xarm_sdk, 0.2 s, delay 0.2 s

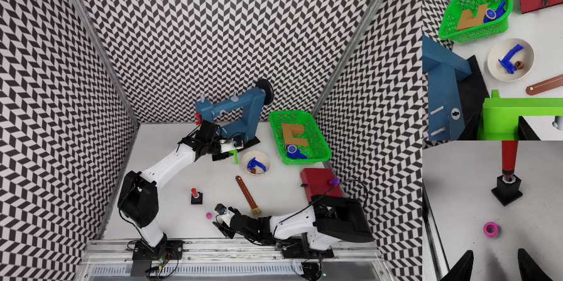R 115 50 53, 44 68 -58, 84 -54 0, 56. L 359 -6 217, 33 -68 -65, -92 -7 -40, 36. Camera -120 72 884, 63 1 -78, -1 -100 -2
right.set_servo_cartesian([114.6, 49.7, 53.1, 179.8, -54.5, 57.3])
right.set_gripper_position(528)
left.set_servo_cartesian([359.4, -6.0, 217.0, -148.8, -40.3, -106.9])
left.set_gripper_position(335)

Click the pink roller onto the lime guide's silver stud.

right.set_servo_cartesian([119.0, 68.2, 55.1, 181.1, -58.3, 56.1])
right.set_gripper_position(530)
left.set_servo_cartesian([359.2, -6.0, 217.2, -148.8, -40.4, -106.9])
left.set_gripper_position(0)
